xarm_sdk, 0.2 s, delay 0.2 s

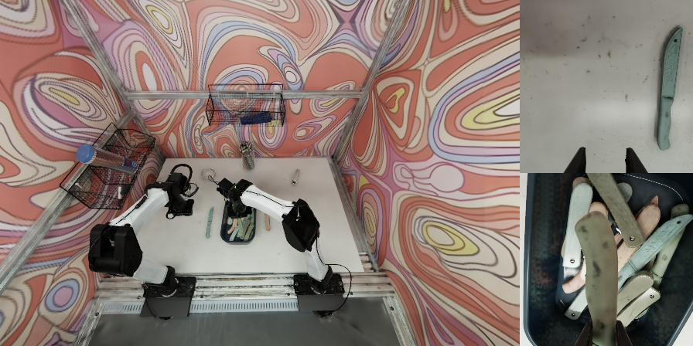R 268 30 116, 10 12 -99, 20 -98 -10, 17. L 288 274 109, 12 0 -99, -1 -100 0, 28. Camera -120 -68 896, 64 0 -77, -1 -100 -1
right.set_servo_cartesian([268.2, 29.5, 116.4, -174.3, -7.1, 10.8])
right.set_gripper_position(151)
left.set_servo_cartesian([288.4, 274.4, 109.4, 179.9, -7.2, -0.4])
left.set_gripper_position(259)

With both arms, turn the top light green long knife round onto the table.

right.set_servo_cartesian([269.0, 30.4, 117.8, -174.2, -7.6, 10.8])
right.set_gripper_position(0)
left.set_gripper_position(256)
